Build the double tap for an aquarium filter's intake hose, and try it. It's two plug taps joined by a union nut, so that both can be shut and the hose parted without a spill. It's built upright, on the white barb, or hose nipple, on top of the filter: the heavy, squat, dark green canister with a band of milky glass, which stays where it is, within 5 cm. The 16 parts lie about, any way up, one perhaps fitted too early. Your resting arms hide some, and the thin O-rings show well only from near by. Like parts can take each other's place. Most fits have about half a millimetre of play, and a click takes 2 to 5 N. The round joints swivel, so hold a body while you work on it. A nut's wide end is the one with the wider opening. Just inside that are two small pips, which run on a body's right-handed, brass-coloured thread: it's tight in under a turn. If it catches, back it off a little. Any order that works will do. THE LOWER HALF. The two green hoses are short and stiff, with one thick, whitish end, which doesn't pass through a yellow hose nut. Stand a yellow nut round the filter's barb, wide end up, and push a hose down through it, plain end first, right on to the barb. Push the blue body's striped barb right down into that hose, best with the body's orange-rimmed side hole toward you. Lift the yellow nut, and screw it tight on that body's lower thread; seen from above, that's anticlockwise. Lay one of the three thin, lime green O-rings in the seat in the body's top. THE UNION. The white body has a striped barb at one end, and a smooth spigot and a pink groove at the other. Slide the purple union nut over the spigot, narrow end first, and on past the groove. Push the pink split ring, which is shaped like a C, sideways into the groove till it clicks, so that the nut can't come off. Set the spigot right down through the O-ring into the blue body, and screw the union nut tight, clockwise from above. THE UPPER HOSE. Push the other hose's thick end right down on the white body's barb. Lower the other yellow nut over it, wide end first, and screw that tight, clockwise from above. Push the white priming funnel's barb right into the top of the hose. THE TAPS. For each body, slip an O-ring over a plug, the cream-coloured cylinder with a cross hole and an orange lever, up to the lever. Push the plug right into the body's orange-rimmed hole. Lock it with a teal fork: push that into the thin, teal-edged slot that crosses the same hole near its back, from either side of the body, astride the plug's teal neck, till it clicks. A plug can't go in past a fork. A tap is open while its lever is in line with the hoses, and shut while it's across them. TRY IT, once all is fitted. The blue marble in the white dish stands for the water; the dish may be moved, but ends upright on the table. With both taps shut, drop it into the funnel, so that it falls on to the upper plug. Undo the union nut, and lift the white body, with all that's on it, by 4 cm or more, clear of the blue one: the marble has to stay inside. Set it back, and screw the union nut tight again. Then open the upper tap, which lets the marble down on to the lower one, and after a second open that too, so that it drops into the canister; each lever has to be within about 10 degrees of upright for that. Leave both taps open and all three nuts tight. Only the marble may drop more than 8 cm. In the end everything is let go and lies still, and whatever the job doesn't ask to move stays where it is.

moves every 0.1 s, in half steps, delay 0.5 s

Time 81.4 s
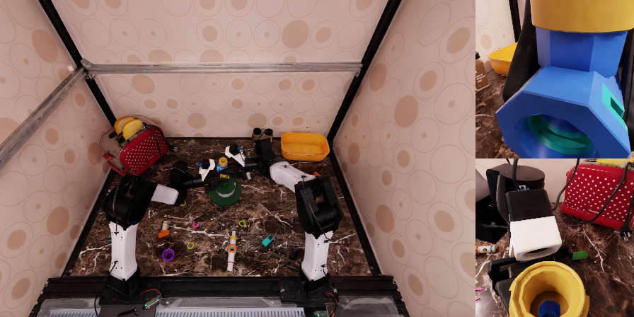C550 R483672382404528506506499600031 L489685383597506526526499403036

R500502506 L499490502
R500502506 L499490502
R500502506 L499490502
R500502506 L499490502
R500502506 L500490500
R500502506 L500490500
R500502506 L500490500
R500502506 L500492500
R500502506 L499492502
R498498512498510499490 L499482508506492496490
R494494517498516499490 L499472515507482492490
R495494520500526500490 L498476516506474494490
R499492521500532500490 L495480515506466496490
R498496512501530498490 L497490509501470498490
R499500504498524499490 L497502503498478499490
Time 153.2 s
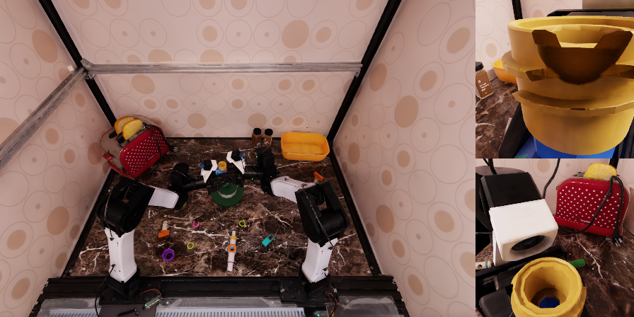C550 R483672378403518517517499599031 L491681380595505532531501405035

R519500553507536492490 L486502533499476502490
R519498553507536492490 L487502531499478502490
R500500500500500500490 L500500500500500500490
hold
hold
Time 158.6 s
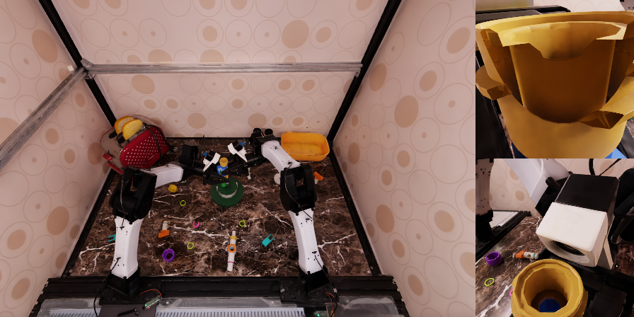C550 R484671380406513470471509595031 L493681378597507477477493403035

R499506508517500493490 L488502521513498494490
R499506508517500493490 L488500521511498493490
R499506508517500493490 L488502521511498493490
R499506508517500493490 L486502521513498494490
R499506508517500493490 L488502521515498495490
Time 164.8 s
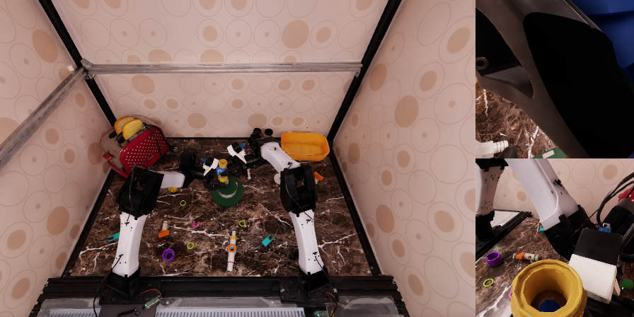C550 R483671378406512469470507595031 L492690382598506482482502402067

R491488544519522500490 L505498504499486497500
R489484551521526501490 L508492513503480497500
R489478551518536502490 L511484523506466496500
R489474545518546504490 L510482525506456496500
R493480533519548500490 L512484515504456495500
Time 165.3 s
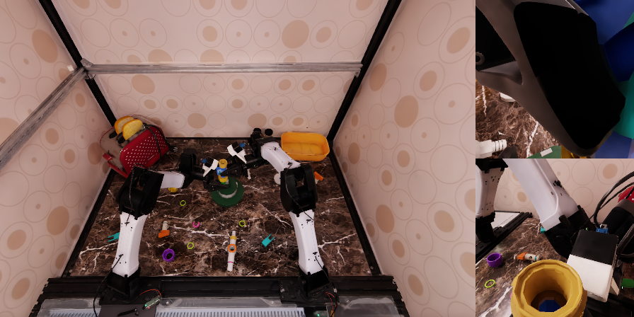C550 R483671378405512470470508595031 L492691381598505481481502402067

R494486530517546500490 L514472513504464495500
R495490526513540500490 L516452516508470494500
R497494522510530501490 L514454509505476493500
R499498515510524501490 L515454501506482496500
R499500508511520500490 L517456495506486496500
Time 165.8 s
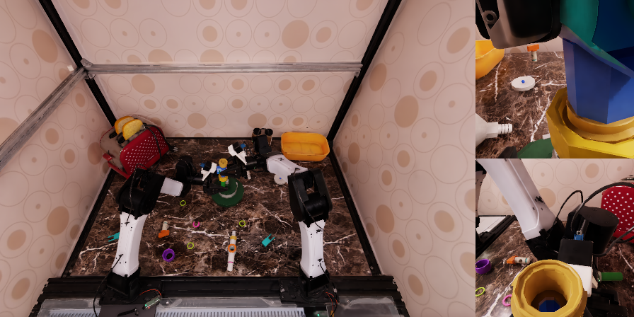C550 R483671379402513483484509598031 L490696381600506496496499400067

R499504504511516500490 L518458491508490496500
R499504504509512499490 L518458490508496494500
R501504504509508499490 L520458490510500495500
R501504504507506498490 L521458488510504495500
R499504504509504499490 L521458488510506495500
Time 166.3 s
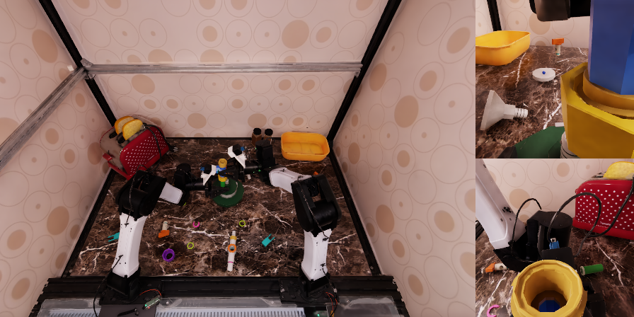C550 R482671379401514501502510600031 L490698383599507514514496401067

R499504502509504499490 L521458488510506495500
R499504502510502497490 L522458486510506495500
R499504502510502497490 L520458486510506495500
R499504502510502497490 L517464487510506495500
R499504502510502497490 L512476489510506497500
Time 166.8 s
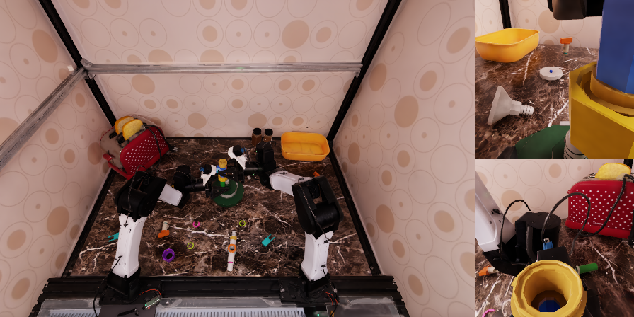C550 R482671380401514506507509599031 L489698384598507519520495402067

R499504502510502497490 L508484490509506499500
R499504502510502497490 L507484492509506499500
R499504502510502497490 L507486492509506499500
R499504502510502497490 L507484492509506499500
R499504502510502497490 L507484492509506499500
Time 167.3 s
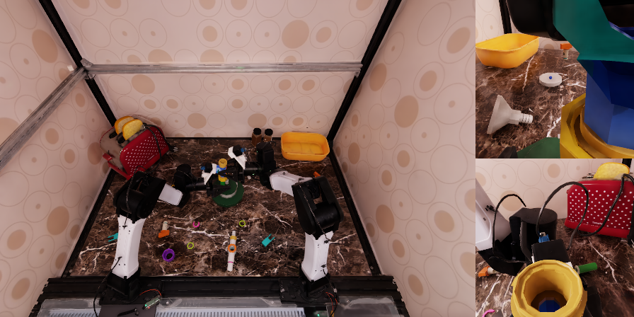C550 R482671380401514507508510599031 L491695383598506520520496402067

R499504502510502497490 L508484490509506499500
R499504502510502497490 L508484490509506499500
R499504502510502497490 L508486490509506499500
R499504502510502497490 L508484490509506499500
R499504502510502497490 L507484492509506499500
R499504502510502497490 L507484492509506499460
R499504502510502497490 L507484492509506499460
R499504502510502497490 L507484492509506499478
R496502499 L507484498517502500500
R496504499 L507484498517502500500
R496502499 L505484498517502500500
R496502499 L505484498517502500506
R496502499 L505484498517502500500
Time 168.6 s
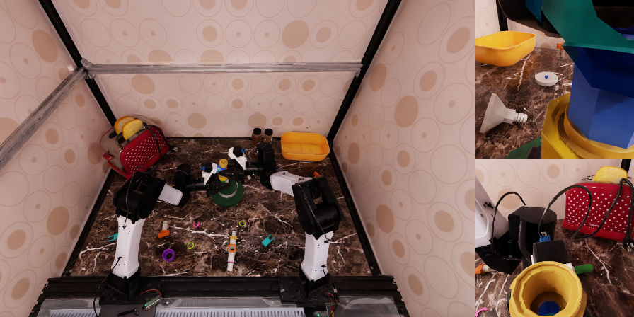C550 R483671380401514508508505600031 L491695382598507518518492402031

R496502499 L505474498515502501500
R496502499 L505464498512502502500
R496502499 L505450498513502500500
R494502498 L505440498513502498500
R495504496 L506432496516504497500
R494504494 L506424494521506495500
R494504494 L508420494523508493500
R493504491 L509414493527508490500
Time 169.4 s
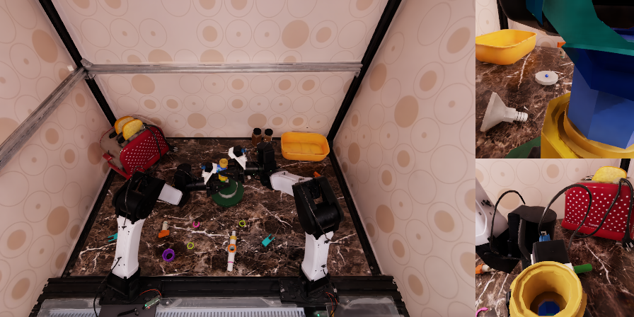C550 R483671380401514508509505600031 L491695382598508518519491402030

R493504491 L509408493529510489500
R493504489 L511404493532510488500
R494504487500492500490 L510404491534514487500
R495506485500490500490 L510402491535518485500
R496506488500488500490 L509402493537518485500
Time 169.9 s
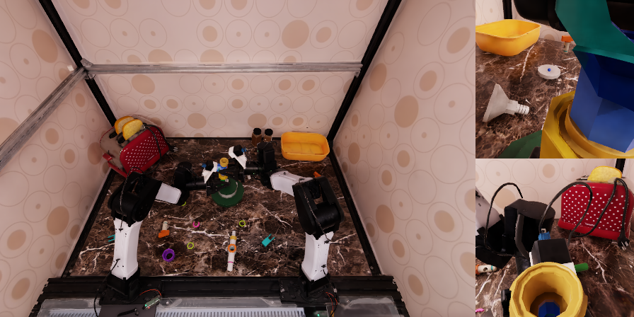C550 R483671381402515510511504599031 L490695383597513521522486404028

R497504490500488500490 L508402494537518485500
R497504490502488501490 L508402494537518485500
R497504490502490501490 L508402494537518485500
R497504490502490501490 L508402494537518485500
R497504490502490501490 L508402494537518485500
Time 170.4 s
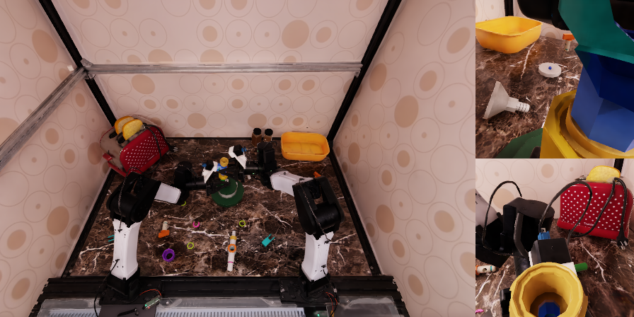C550 R483671382402515511512505599031 L490695383597515521523485404027

R497504490502490501490 L508402494537518485500
R495504490502490501490 L508402494537518485500
R497504490502490501490 L508402494537518485500
R495504490501490503490 L508402494537518485500
R497504490501490503490 L508402494537518485500
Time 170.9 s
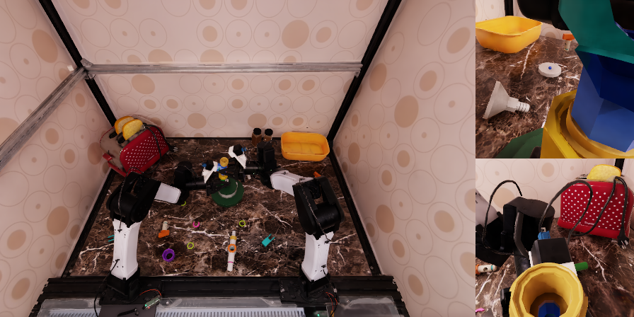C550 R483671382402516510511505599031 L490695383597515521523485404027

R495504490501490503490 L508402494538518483500
R496506488501490503490 L508402494538518483500
R498506489502490501490 L508402494538518483500
R496506488501490503490 L508402494538518483500
R500500500500500500490 L500500500500500500500
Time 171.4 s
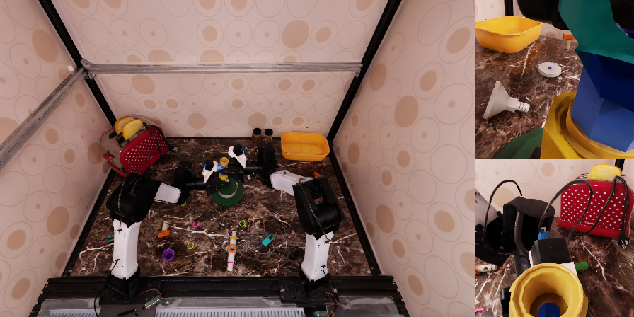C550 R483671382402516510511505599031 L490695383597515521523485404027

hold
hold
L500494500
L500494500
L500496500
L500498500500500500500
L500500500
hold
hold
hold
hold
hold
hold
R500500500
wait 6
L501478503517500495500
L504454506532498488500
R501494503504510495490 L504438512541490485500
R502486507506522489490 L505424521549480481500
R499484502505526491490 L505440515541482485500
R500484500502526494490 L506458506533484490500
R501486504499522497490 L507440509540490489500
R500484506496518499490 L509418510547494487500
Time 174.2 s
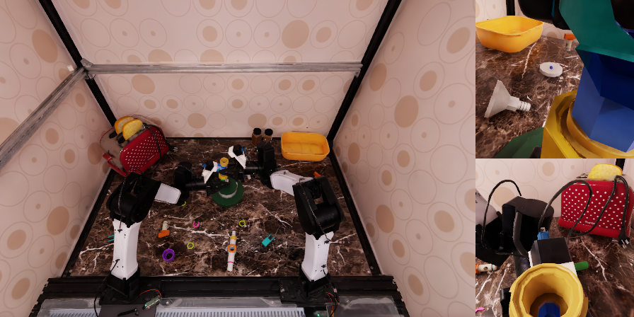C550 R483671381402516510511505599031 L490695383596514523525485404027

R503482516494526500490 L506418519544486488500
R506478525496536501490 L502418526544476488500
R507478528495546502490 L498416529544466488500
R508478530492552504490 L498414531544458490500
R509478529492554504490 L499416527545456492500
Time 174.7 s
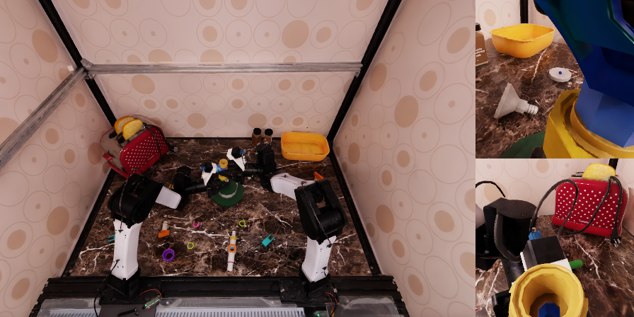C550 R483671380403518516516500599031 L490695383594511531533487406027

R509478529492556506490 L499418527546456495500
R505480523492546506490 L504438520542466500500
R498484516492538506490 L506460513539476505500
R498482518492530506490 L508466513543484504500
R496482518494524506490 L508474513547490504500
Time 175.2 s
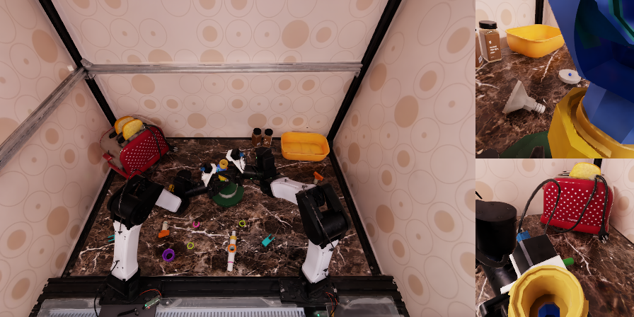C550 R483671380406519529530498596031 L489695383589512544546484412027

R496482518494520506490 L508490513547492506500
R494482517496518505490 L507508515547494506500
R495482515499516504490 L506528513539494509500
R494482511501510503490 L502548513522496510500
R498482506503506503490 L497548514506496506540
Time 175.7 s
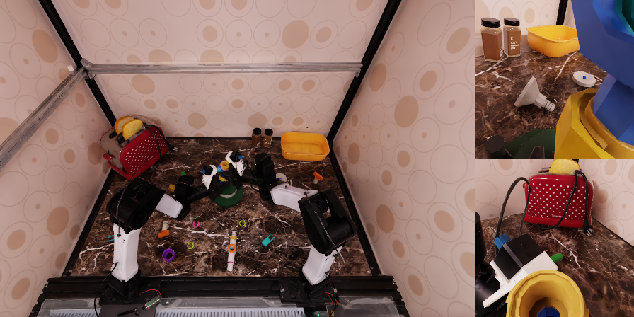C550 R484671380411520540541500591031 L489695383583512555556482419027

R498482506504504501490 L495550513495496507540
R499482504506502502490 L487544519490494505523
R499482502 L470538530489490502500
R499482502 L467538535489488502500
R499482502 L467538535487486502500
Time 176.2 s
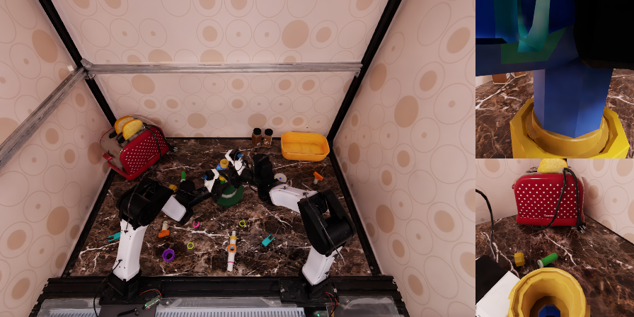C550 R483671382414521546547504588031 L491694383582501557557501418036

R499482502 L470538530487488502500
R498482499 L472538524487490502500
R498484499 L482532515487492502500
R497486490504484501490 L494528498487510506500
R496490482504470501490 L500526487487524508500
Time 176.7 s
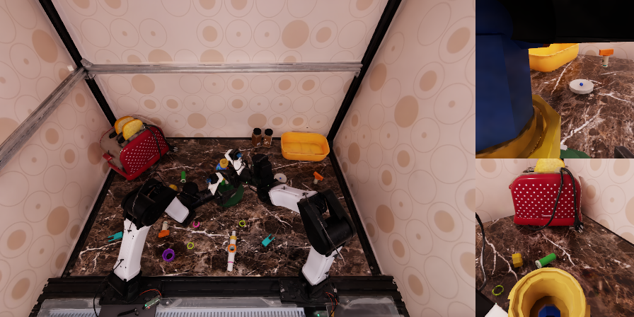C550 R483671382415521547549504587031 L495695381585501553553504416068

R495492477504456501490 L502526482487540508500
R492492470503444503490 L503526478488548509500
R494494468503440503490 L505524474490554509500
R497498465501438503490 L505524472491554507500
R500500464501438503490 L506524470494556506500
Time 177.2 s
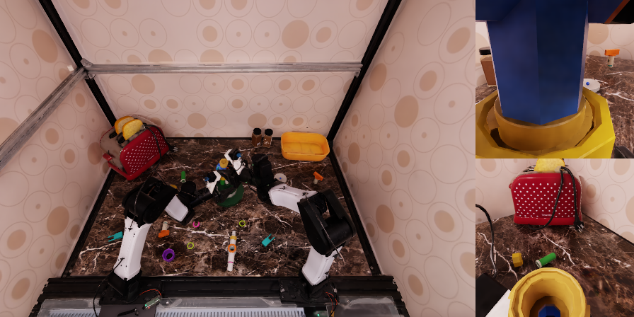C550 R483672382414522546548504588031 L492696383585500553553503415068

R501500462501438504490 L507522468494556506500
R504502459498438506490 L507522468494556506500
R508504454496440505490 L505522468494554506500
R507498462496444505490 L503520473496552505500
R509492469497450508490 L502518477497546503500
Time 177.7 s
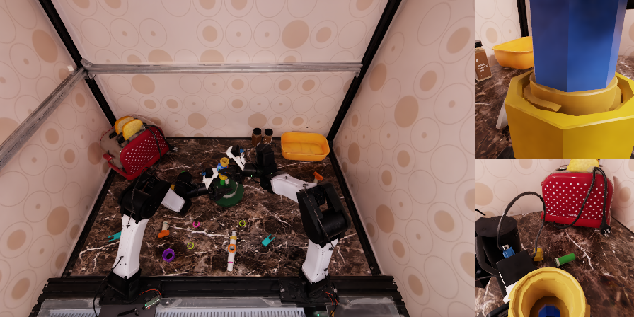C550 R483671382405522522523505597031 L491697383596503529529500404068

R510490472497462509490 L502516477497536503500
R509490474499474508490 L505514480499524502500
R510490478499480508490 L506512483499518502500
R507486492501484509490 L507510487502514501500
R504484499501486509490 L508508490502514501500
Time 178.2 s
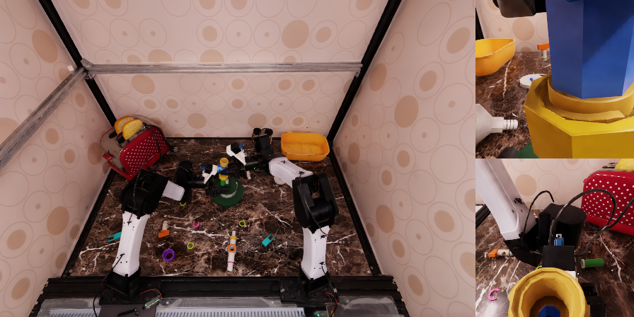C550 R483671381403523490491505599031 L491697382600504499499500400068

R506488496499490510490 L508508490504510499500
R506488494499494510490 L508508490504508499500
R507488492499496510490 L508506490504506499500
R505486493497498509490 L508506490504504499500
R504486495497498509490 L508506490504504499500
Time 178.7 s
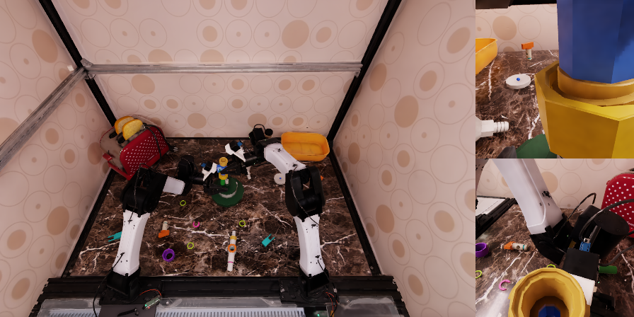C550 R483671380406523477477503597031 L491698382599505487487499401068

R505486498495498509490 L508506490
R503488497495498509490 L507506492
R501490498497498508490 L506506494
R500494500 L508506494
L508506496
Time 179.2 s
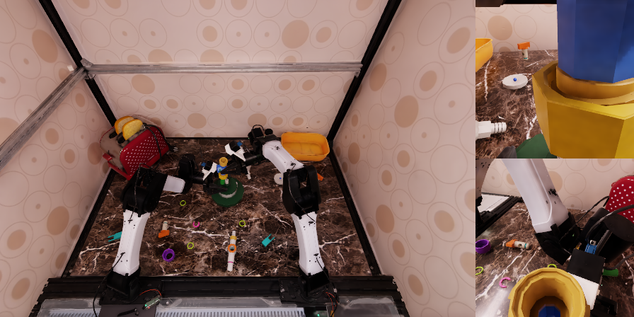C550 R483671380406523474474501596031 L490698382599505485485499401068

L506506496
L506506496
L506506496
L506506496
L506506496
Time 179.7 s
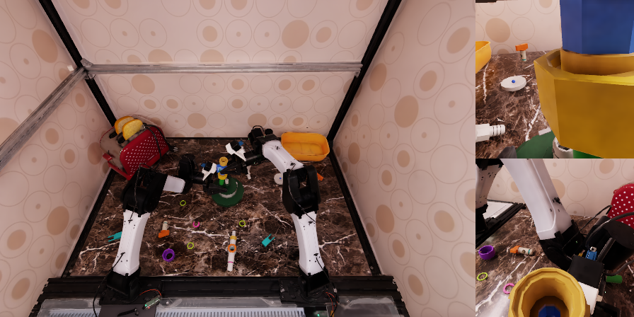C550 R483669379406519472472502596031 L491698382599504483483501401068

L506506496
L506506496
L506506496
L506506496497500501460
L506506496497500501460
L504506501497496503476
L503510503494494504487
L503510503494494504487
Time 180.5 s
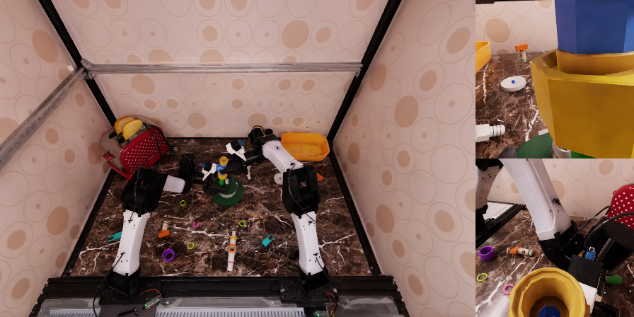C550 R483669379406519472472502596031 L491698382599504483483501401068

L503510503497494503487
L503510503497494503490
L503510503494494504490
L501498503492494506490
L502484501489494507490
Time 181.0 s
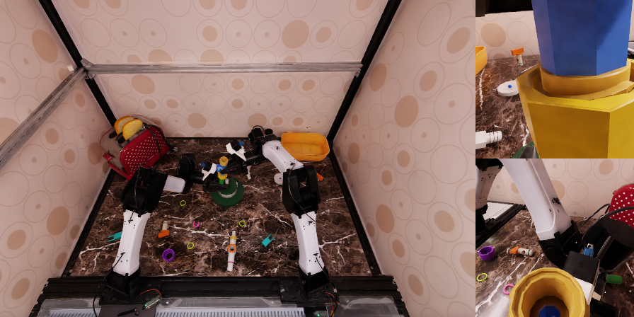C550 R483669379406519472472502596031 L491696381598503481481503402040

L502466501490494505490
L502450501492496504490
L501438498496498501491
L499424496501502498493
R499502497 L498410493511506493494
R498502495 L499398491520508490494
R490498509503508499490 L501396498521500488495
R488494521506514500490 L502394505519492488505
R486492523509516499490 L504394508521490488500
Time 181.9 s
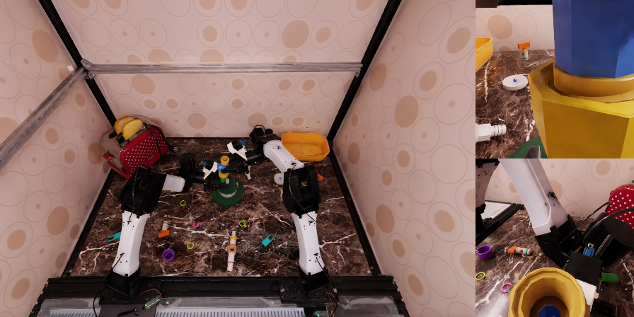C550 R484669381405519474473501596031 L491696382599506485486498401033

R487486514509520499490 L502396505518482490500
R487486506509526499490 L502398505518476491500
R488486504511522498490 L503398503518480490500
R485484505507516498490 L503404503517488489500
R486486504503512499490 L502408501514494490500
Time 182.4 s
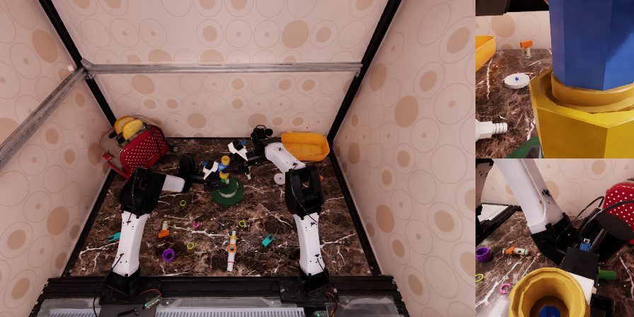C550 R484670381404518476477503597031 L491696382599507488488497401032

R488486498505510498490 L503414499512496491500
R491484490507508498490 L501420496512496491500
R491486488507506498490 L502424494509496493500
R491486488507504498490 L502424494510498491500
R491486490506504500490 L502424494510500491500
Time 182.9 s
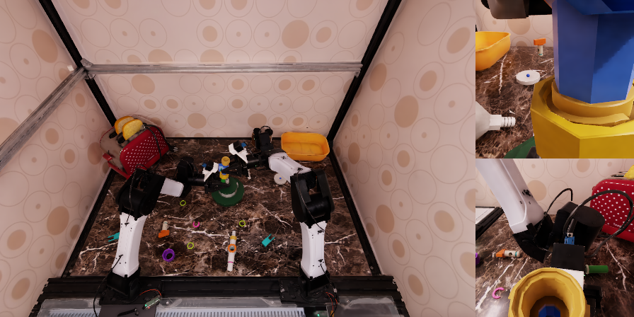C550 R484671381403518486487505599031 L491696382600508498499496400032

R491486490506502500490 L502424494510502491500
R493484491506502500490 L502424494510502491500
R493486491507502498490 L502424494510502491500
R493486491506500500490 L502424494510502491500
R493486491506500502490 L502426494512504491500
